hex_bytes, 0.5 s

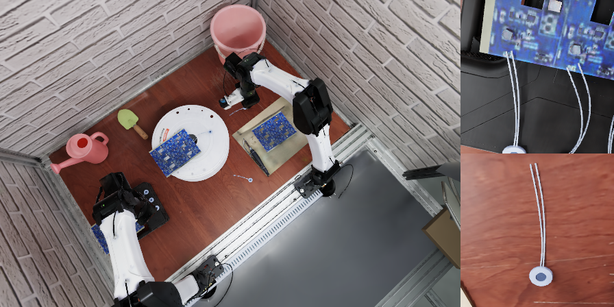R 70 861 414, 2 100 -3, -40 4 92, 36. L -295 808 -20, -5 100 -6, -77 0 64, 36. Camera 918, 0 98 22, 100 0 0

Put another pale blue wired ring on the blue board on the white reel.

80A8038928038057DF9A880080080080080080099E
